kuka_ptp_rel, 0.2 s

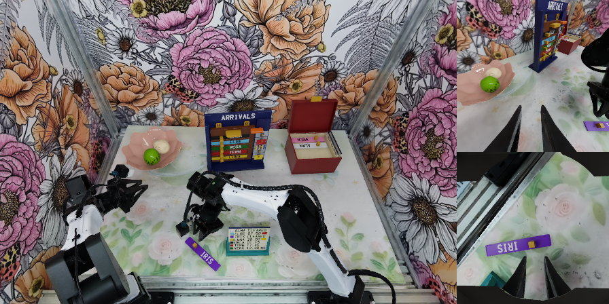R joints 56 133 110 -59 -30 -71, 199 139 56, -34 37 -86, 77 63 -3, 28. L joints 33 76 42 -20 65 51, 316 328 177, 70 -62 -35, -66 -75 0, 26. Camera -140 58 887, 65 -2 -76, -1 -100 2

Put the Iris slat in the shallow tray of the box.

R: PTP_REL {A1 0.39, A2 1.06, A3 1.44, A4 -1.46, A5 -0.11, A6 -1.94}
R: GRIP(28.5)
L: GRIP(26.3)
